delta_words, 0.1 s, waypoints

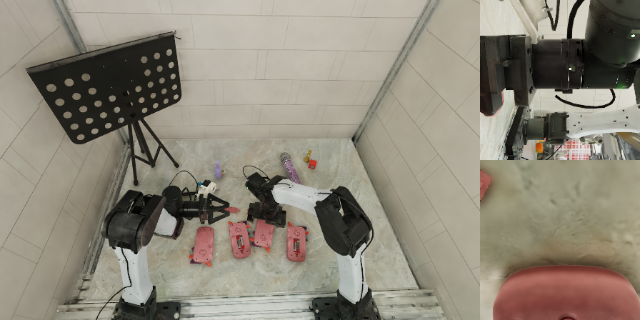R 123 877 406, 1 100 -1, 98 -1 -19, 86. L -26 759 398, 100 0 1, 0 -100 1, 52. Camera 902, 2 78 63, 100 -3 0

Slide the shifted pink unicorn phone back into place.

R right 1 down 4 near 1 tipleft 1 open 1 L right 0 tipaway 0 close 1
